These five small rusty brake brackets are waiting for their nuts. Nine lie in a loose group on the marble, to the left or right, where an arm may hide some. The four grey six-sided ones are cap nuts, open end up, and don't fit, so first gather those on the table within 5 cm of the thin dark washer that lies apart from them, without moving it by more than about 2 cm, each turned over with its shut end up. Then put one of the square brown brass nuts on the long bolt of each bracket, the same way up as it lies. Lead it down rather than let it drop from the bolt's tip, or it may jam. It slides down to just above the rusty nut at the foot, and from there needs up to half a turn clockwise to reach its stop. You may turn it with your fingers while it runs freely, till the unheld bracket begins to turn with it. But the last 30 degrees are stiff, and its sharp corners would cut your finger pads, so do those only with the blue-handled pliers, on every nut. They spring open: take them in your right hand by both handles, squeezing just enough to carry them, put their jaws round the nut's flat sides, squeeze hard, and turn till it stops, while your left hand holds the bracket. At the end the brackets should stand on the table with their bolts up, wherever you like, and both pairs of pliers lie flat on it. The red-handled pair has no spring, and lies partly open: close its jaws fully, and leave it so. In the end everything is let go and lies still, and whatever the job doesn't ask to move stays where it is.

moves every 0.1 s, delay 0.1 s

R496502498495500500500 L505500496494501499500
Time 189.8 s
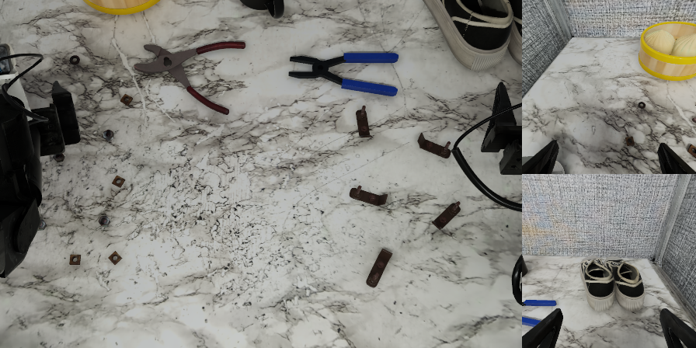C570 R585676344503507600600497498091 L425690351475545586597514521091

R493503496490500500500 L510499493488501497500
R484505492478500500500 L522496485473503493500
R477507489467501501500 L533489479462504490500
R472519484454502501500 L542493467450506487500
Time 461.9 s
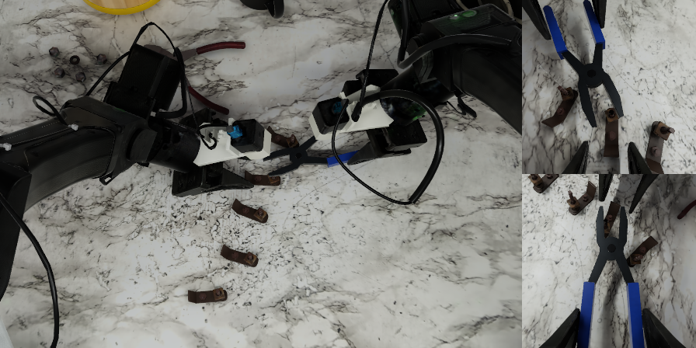C570 R529703338444582488467491594057 L500709330575566498494504400035

hold
R500505499499500499500 L500503499
R501509499498500498500 L500505499499501501500
R501514498496500498500 L499507499498501501500
R501518497495500498500 L499509499497500501500
R501517497495500498500 L499510499497500501500
R501513497496500498500 L499512499497500502500
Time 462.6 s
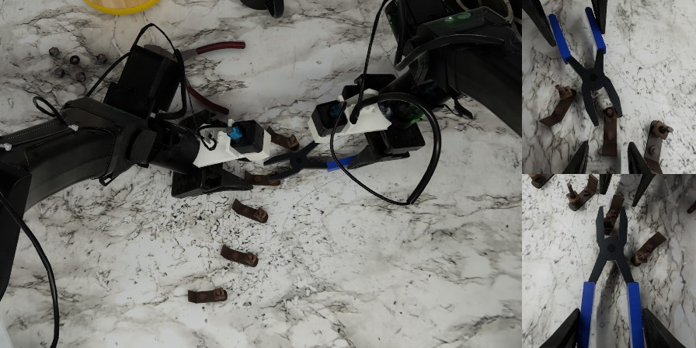C570 R529708337446582484467496594057 L499709329575567498494504400035

R501510497497500498500 L499513498497500502500
R501507498 L499513498496500502500
R501505498 L499513498496500502500
R501504499 L499513498496500502500
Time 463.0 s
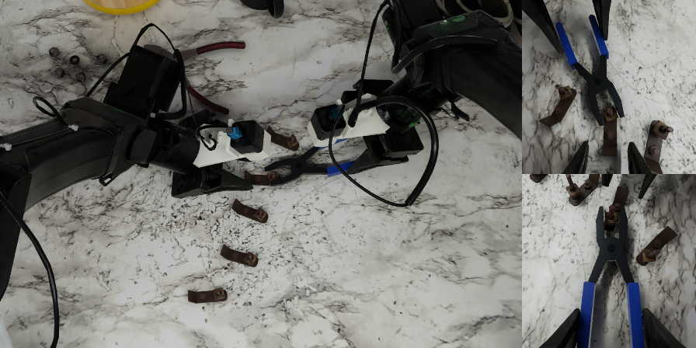C570 R529710337446583483467498594057 L499710329575567498494504400035

R501504499 L499512498497500502500
R501504499 L499512498497500502500
R501504499 L500510499497500501500
R501503499 L500506500
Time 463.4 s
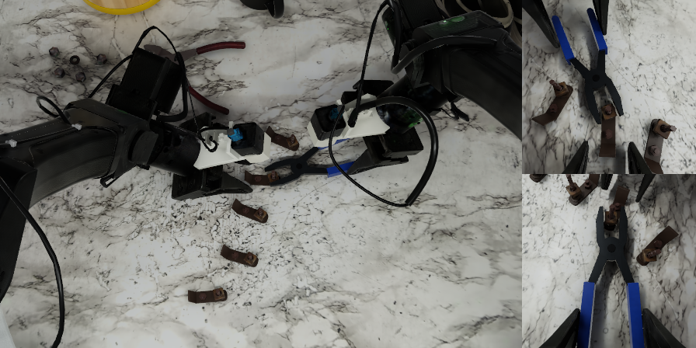C570 R530710337446583483467498594057 L499712329574568496494501400035

R501502499
L501498502
L501497502
L501497502
L501497502
L501497501
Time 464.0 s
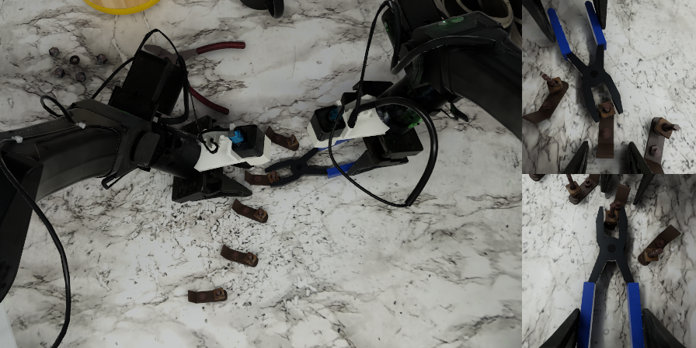C570 R530710337446583482467498594057 L499713329573568496494500400035

L501498501
hold
hold
R500500499500500500490 L500499500500501500465
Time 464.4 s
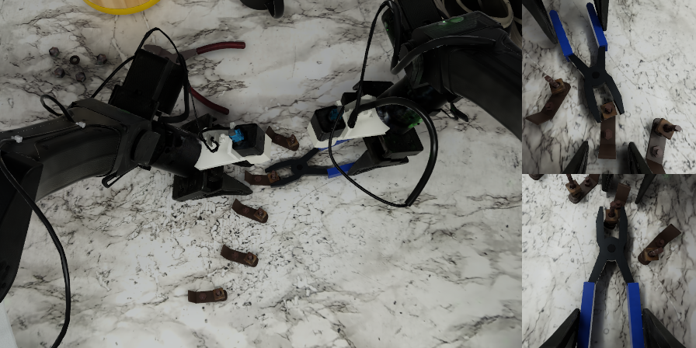C570 R530711337447583483467498594057 L499713329573568496494501400035

R500500499 L500499499500501500465
L500499500500500500485
R500500499500500500480 L500500500501500500487
R500500499500500500480 L500500500501500500487
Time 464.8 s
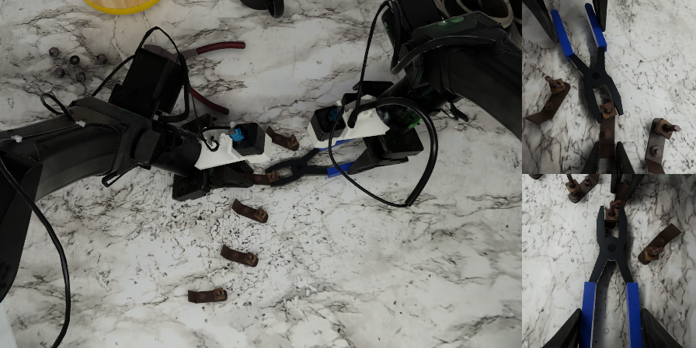C570 R530711337447583483467499594048 L499713329573568496494500400014

R500500499500500500486 L500500500501500500487
R500500500500500500487
R500500500500500500487
R500500500500500500487
R499500503500502500490
R498500506501503500490
R498500507502507501490
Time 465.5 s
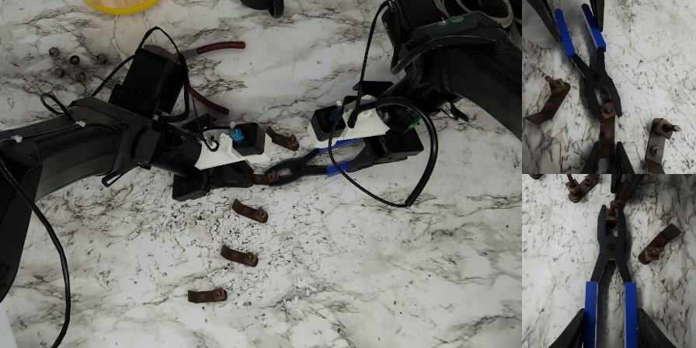C570 R530711337447583483467499594047 L499713329573568496494500400014

R498499508502511501490
R499499504502515501490
R501497501504519500490
R501497499504521500490
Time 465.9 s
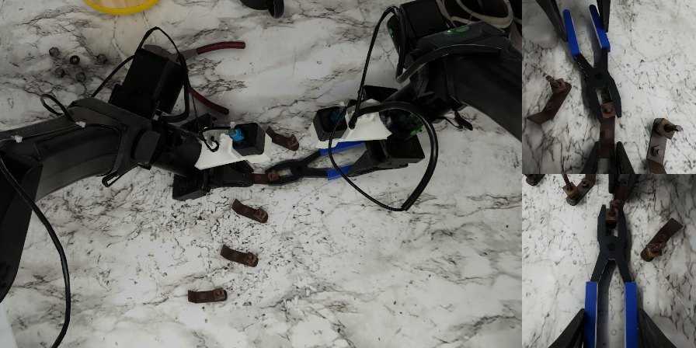C570 R531711334444582486477501597047 L499713329573568496494501400014

R501496499504522499490
R500496500504522499490
R500495499504522498490
R499495499504522498490
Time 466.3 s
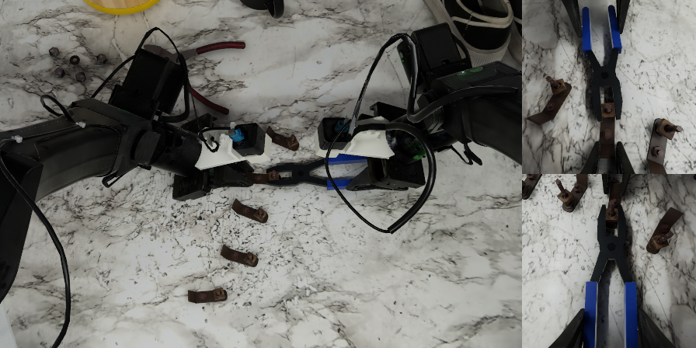C570 R531711330442582497496501600047 L499713329573568496494501400014

R499495499503523498490
R499496498503523499490
R499496497502524499490
R498497495502522499490
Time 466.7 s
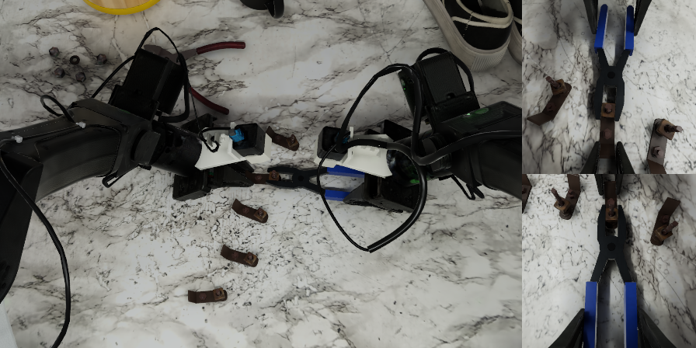C570 R531711325444582508515501599047 L499713329573568496494501400014

R498497492502520499490
R498498492502515499490
R498499492501511499490
R498498497501508499490
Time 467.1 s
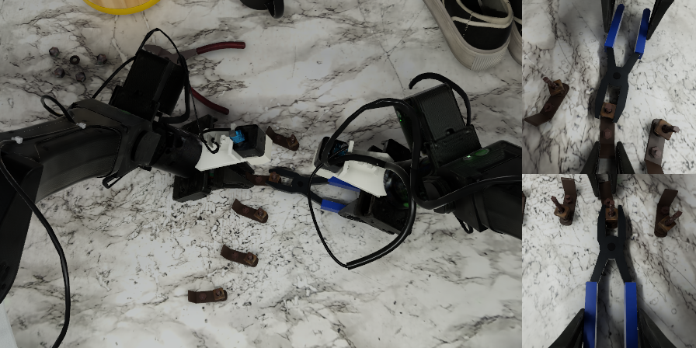C570 R530711321446583516528500596047 L499713328573568496493501400014

R499499499501506499490
R499499500501504500490
R499499501501504500490
R499499501500504500490
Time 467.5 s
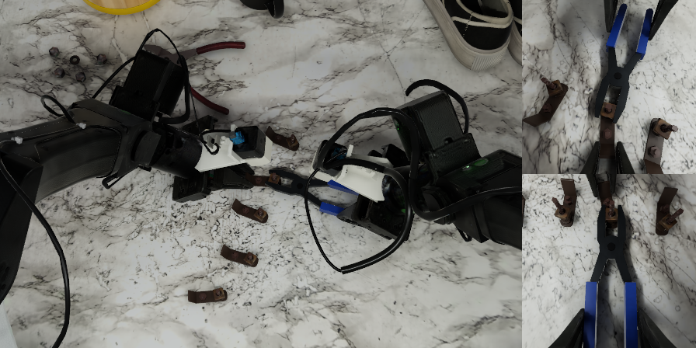C570 R530711321446583517530500595047 L499713328573568496493501400014

R499499501500504500490
R499499502500503500490
R500499502
R500499502
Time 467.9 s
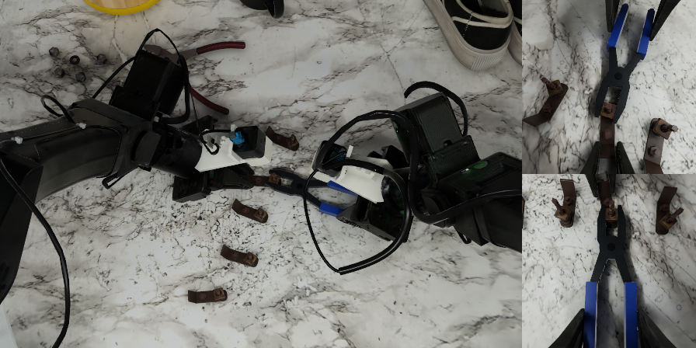C570 R530711320447583518532500595047 L499713328573568496493501400014

R500499502
R500499503
R500499503
R500499503
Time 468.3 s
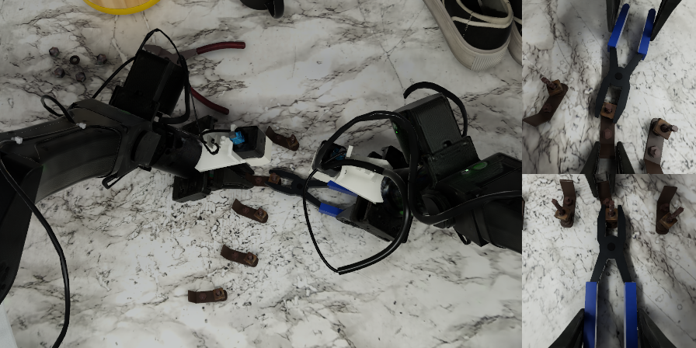C570 R530711320447583518532500595047 L499713328573568496493501400014

R500499503
R500499502
R499499502
R500499502
R499499502
R499499502
R500499502
R499499502
R500499502
R500499502
R500499502
R499499502
R499499502501500500508 L501499500500501499523
R500499502 L500500500500501500523
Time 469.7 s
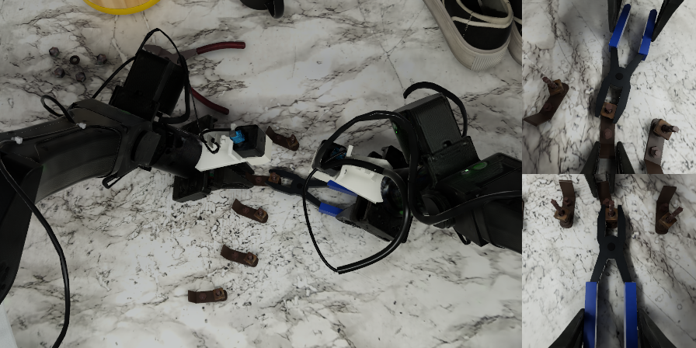C570 R530711320447583518533501594047 L499713329573568496494501400017

L500500499500501500519
R499499499501497500500
R498499497501496500500
R498499497501496500500
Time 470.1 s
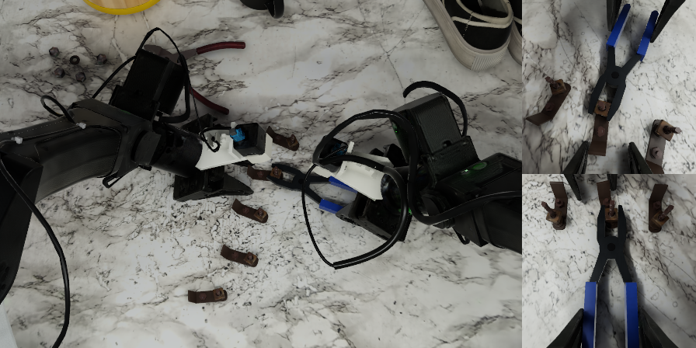C570 R530711321448583520536500593049 L499713329573568496495500400036

R499499498501496500500
R499499498501497500500
R499499498
R499499498
